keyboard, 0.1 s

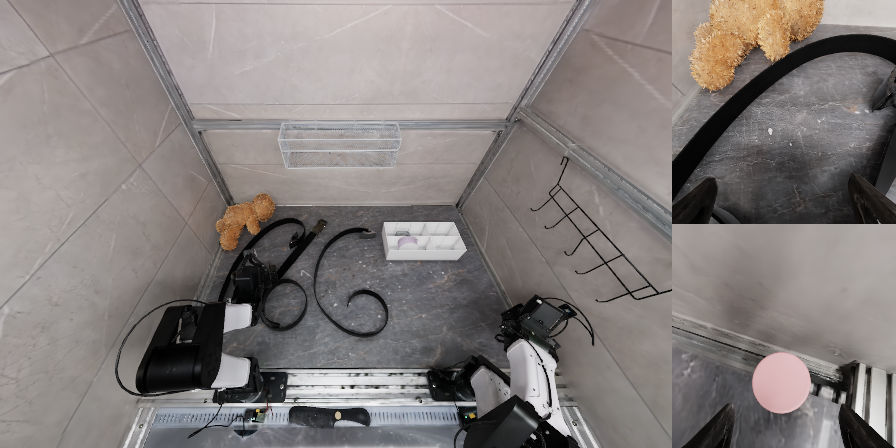R 589 700 186, 73 64 23, 32 -3 -95, 75. L -292 736 400, -24 51 83, 97 5 25, 94. Camera 798, 0 76 65, 100 0 0

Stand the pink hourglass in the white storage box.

R> d2 f2 w1
